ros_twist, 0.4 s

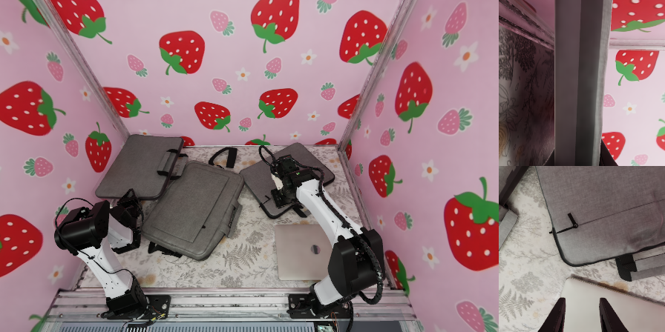R 327 -199 150, 29 9 -95, 31 -95 1, 35. L 413 442 82, 95 29 -10, 10 2 100, 23. Camera -92 -88 879, 63 1 -78, 0 -100 -2

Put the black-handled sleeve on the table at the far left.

right_twist: {linear: {x: 0.000, y: 0.000, z: 0.000}, angular: {x: 0.00, y: 0.00, z: 0.00}}
right_gripper: {position: 0.036}
left_twist: {linear: {x: 0.001, y: -0.003, z: -0.006}, angular: {x: -0.01, y: 0.02, z: -0.02}}
left_gripper: {position: 0.000}
